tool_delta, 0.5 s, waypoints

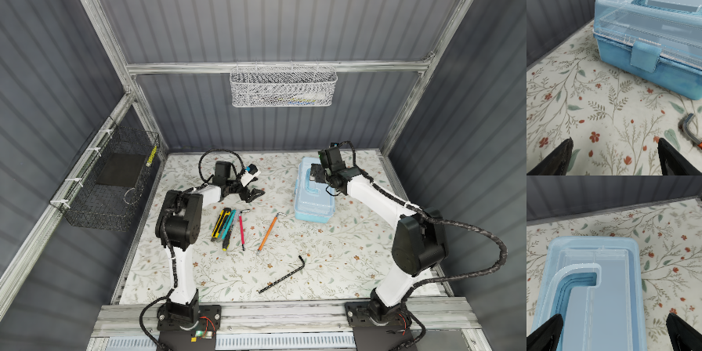R 243 706 587, 13 69 71, 98 0 -18, 90. L -35 798 593, 82 45 36, 40 0 -92, 75. Camera 884, -1 77 63, 100 2 0

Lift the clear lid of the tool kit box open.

R498499501500499500500 L520522539467501512499
